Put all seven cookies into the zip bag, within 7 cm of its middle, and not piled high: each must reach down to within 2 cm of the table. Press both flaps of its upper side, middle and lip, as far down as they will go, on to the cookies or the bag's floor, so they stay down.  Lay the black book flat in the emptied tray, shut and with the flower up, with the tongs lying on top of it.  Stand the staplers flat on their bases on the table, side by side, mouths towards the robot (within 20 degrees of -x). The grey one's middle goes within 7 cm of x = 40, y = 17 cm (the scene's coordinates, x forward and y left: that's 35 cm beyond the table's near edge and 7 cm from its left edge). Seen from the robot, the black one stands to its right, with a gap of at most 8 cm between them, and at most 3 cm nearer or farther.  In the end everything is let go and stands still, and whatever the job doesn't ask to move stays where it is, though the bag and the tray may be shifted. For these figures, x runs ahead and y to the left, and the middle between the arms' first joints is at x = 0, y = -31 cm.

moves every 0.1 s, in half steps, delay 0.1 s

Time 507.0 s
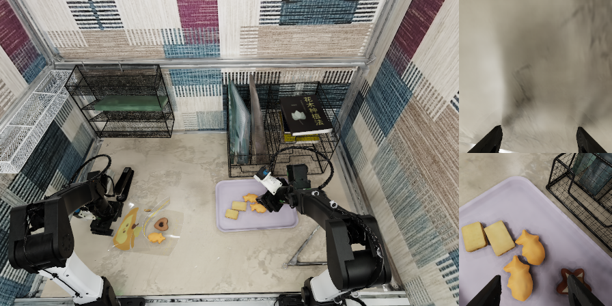C551 R529705372447571546564498577062 L388724348497600500512500599070

R547492510494494501505
R544496506492492501505
R549494511492494501500
R549492511494496503500
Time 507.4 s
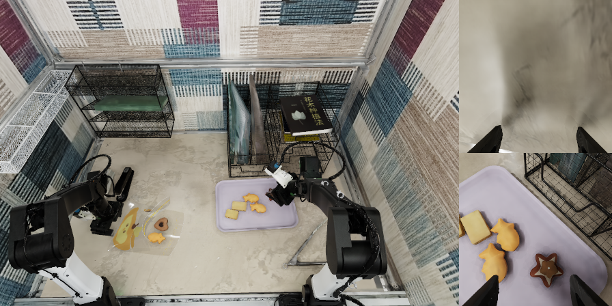C551 R539705376450574544566500575067 L388724348497600500512500599070

R526492499496492503500
R505504493499490504500
R494514489499490506500
R492518491501492506500
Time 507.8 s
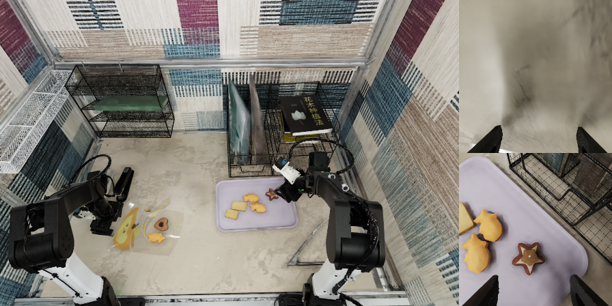C551 R543706378450576543566501575067 L388724348497600500512500599070

R492518491501494506500
R493518493503494506500
R492518491503494506500
R492520491503494506500
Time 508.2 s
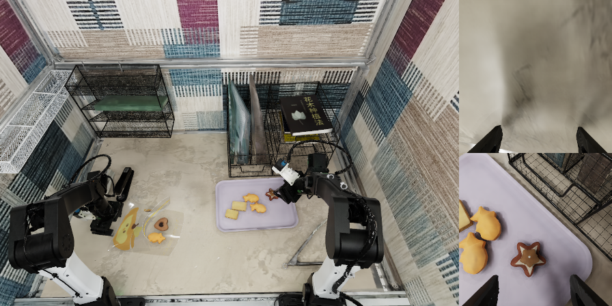C551 R543710378450576542565501576067 L388724348497600500512500599070

R492520491503494506500
R492514491503494506500
R494508491503494506500
R494502489503494506500
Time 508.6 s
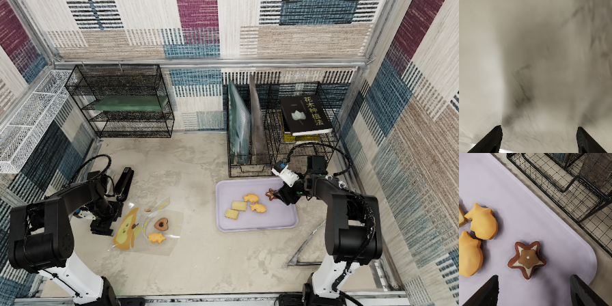C551 R543712378450576542565501576067 L388724348497600500512500599070

R494500489503494506500
R492502487501494506500
R492502487501494506500
R494500489501494506500
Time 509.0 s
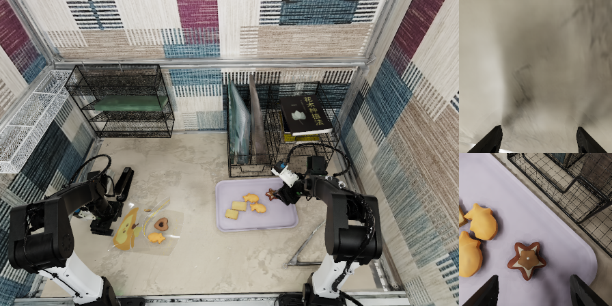C551 R543712378449575542565501576067 L388724348497600500512500599070

R497496494501496504500
R500496498
R500496498
hold
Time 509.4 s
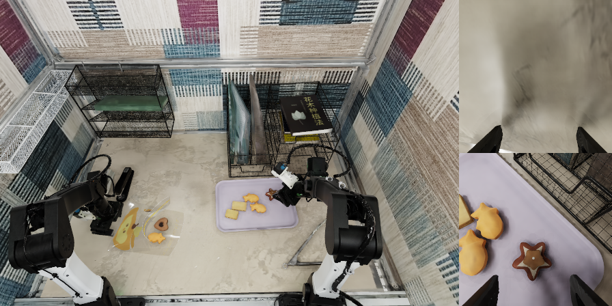C551 R542712377447574541563502578067 L388724348497600500512500599070

hold
hold
R494512503503502504500
R487528508505502507500
R480540514508502511500
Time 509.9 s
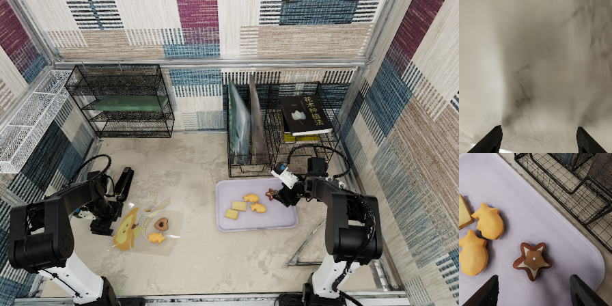C551 R542713377446573542563501578067 L388724348497600500512500599070

R477546521510502512500
R480544522510502510500
R480538524510500508500
R482530524510500508500
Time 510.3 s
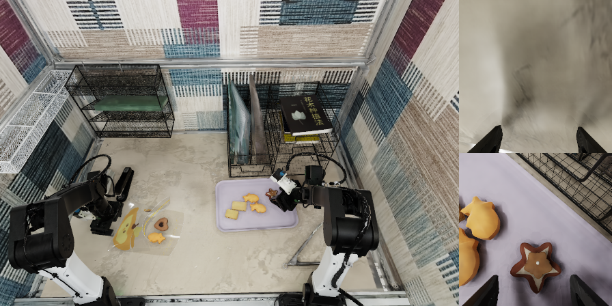C551 R540722377443570544563503577067 L388724348497600500512500599070

R485530519509500506500
R488520512507500505500
R490512510
R491508506
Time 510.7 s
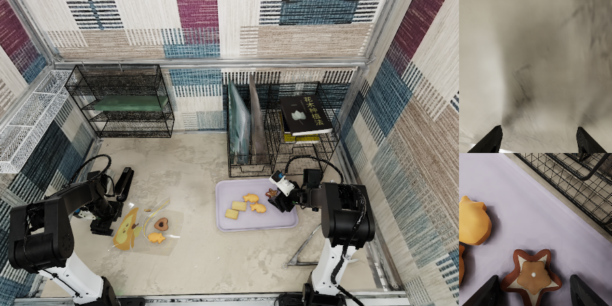C551 R540724380442566547563500578067 L388724348497600500512500599070

R493508503
R492510501496502503460
R492510500496502503460
R494510499496502501460
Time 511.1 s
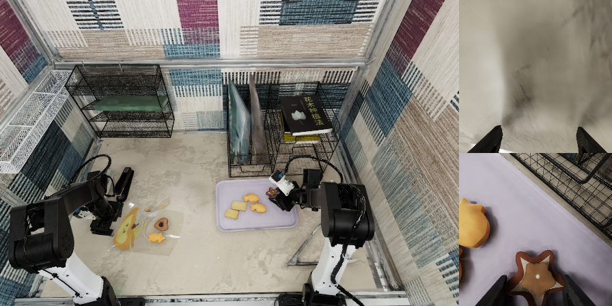C551 R539724380441566548563500577052 L388724348497600500512500599070

R495510497496500501460
R497508496496500499460
R499462494
R499416494
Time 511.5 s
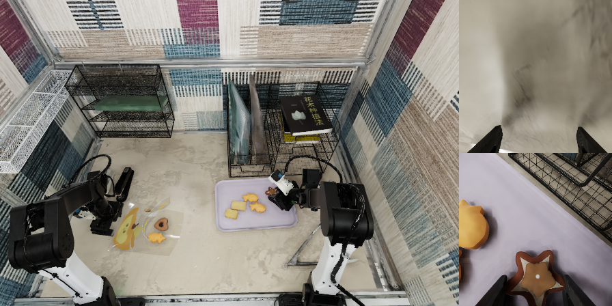C551 R539724380441565548563501577052 L388724348497600500512500599070

R477380498495492497490
R461356509501482494490
R444392494503480495490
R436442463502482498490
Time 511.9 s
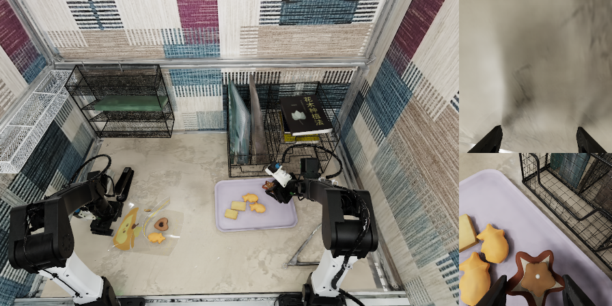C551 R532707382438566543558502582052 L388724348497600500512500599070

R435482437498484502490
R459488455500492502490
R462480469507494503490
R455470476513494506490
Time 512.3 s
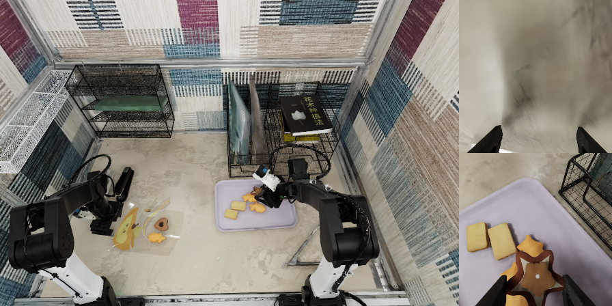C551 R522710372434568533550508586052 L388724348497600500512500599070

R437468467516492507490
R456466484517494505490
R457466488517496505490
R453466488520498507490
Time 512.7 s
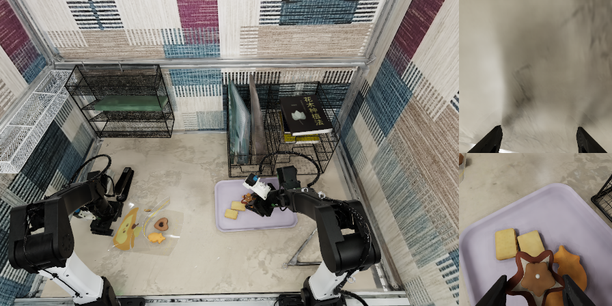C551 R513710365430565528544509589052 L388724348497600500512500599070

R438470475518494509490
R455468486518496507490
R456464494520498508490
R452464493520498508490
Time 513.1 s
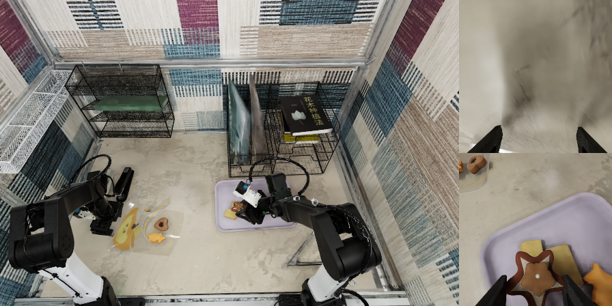C551 R504711358427563525539509592052 L388724348497600500512500599070

R435466480520496510490
R451466491518498509490
R454464494518500509490
R448462495520500510490
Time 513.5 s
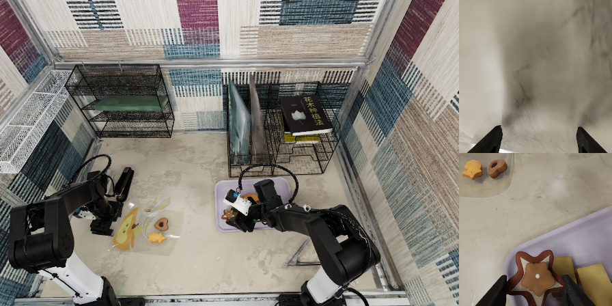C551 R495712351424561521534509594052 L388724348497600500512500599070

R434466482521496512490
R451466491518498511490
R453468497519500513490
R446470496517500513490
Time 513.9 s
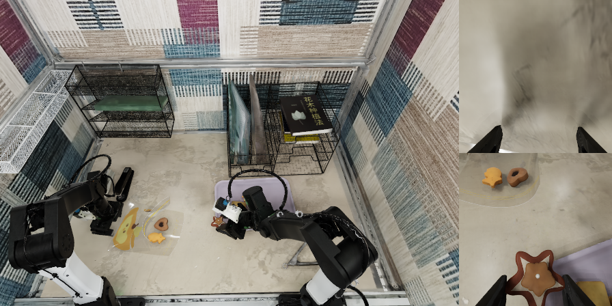C551 R485711344420558519527507596052 L388724348497600500512500599070

R431476480517496513490
R447478490514498510490
R450478493514500512490
R449476497514502512490
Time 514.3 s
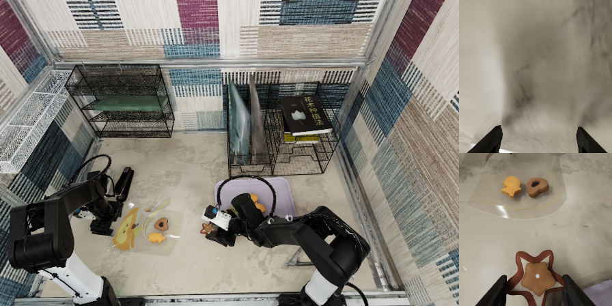C551 R476712338418556515522506597052 L388724348497600500512500599070

R443478490514500512490
R445476490512500512490
R465470511514504512490
R472476526514506512490
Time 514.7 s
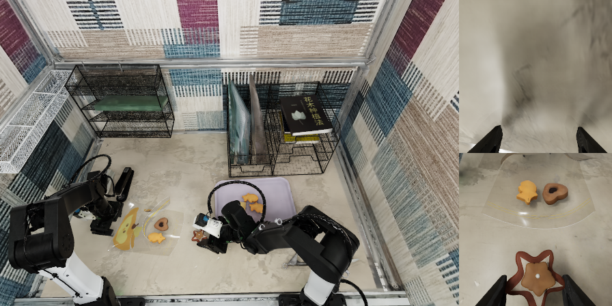C551 R469714332417555511517506598052 L388724348497600500512500599070

R476484533514508512490
R473490531512506510490
R473484531512506510490
R471474532514506512490
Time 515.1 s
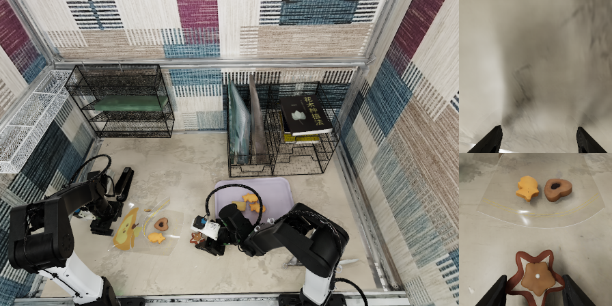C551 R468719332418556512518507598052 L388724348497600500512500599070

R470468534517506513490
R470468534517506513490
R472472534515506514490
R474470533514506512490
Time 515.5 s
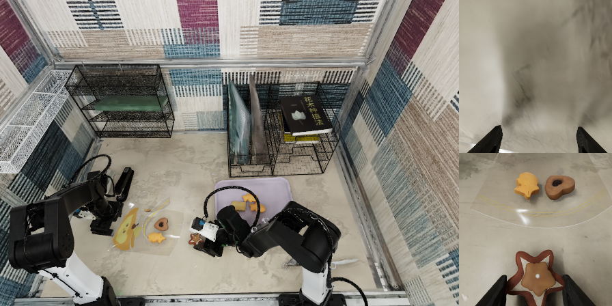C551 R466721333417555512519506598052 L388724348497600500512500599070

R476464533514504512490
R478460533514504512490
R480458532514504512490
R483462530514504512490
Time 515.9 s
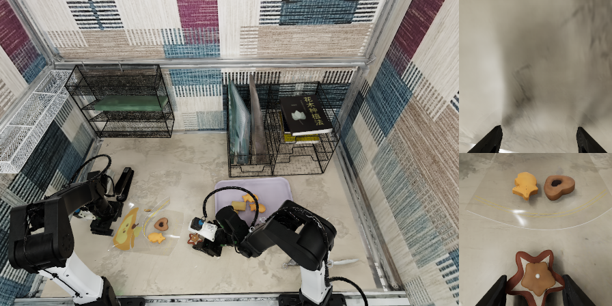C551 R465721333417555513519506598052 L388724348497600500512500599070

R483462528514504510490
R483464528512504510490
R486468525512504510490
R491474518509504506490
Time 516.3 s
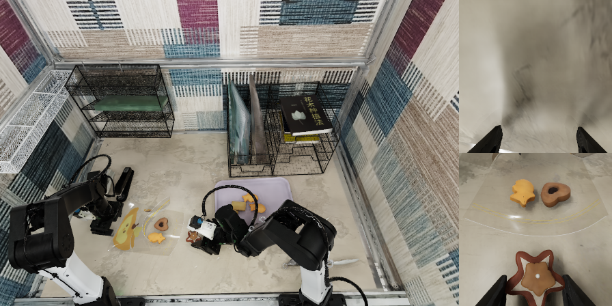C551 R464718335416552515519503598052 L388724348497600500512500599070

R498484513505502503490
R500490508
R501490504
R500494500
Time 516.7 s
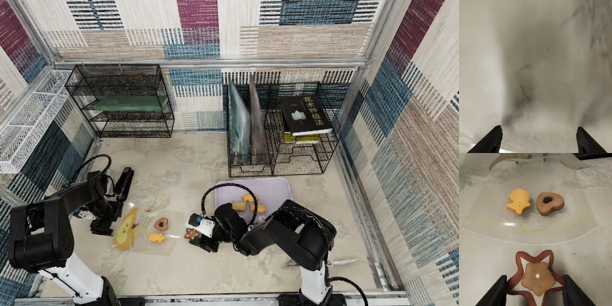C551 R463717336415550517520502598052 L388724348497600500512500599070

R502496500
R502496500
hold
hold
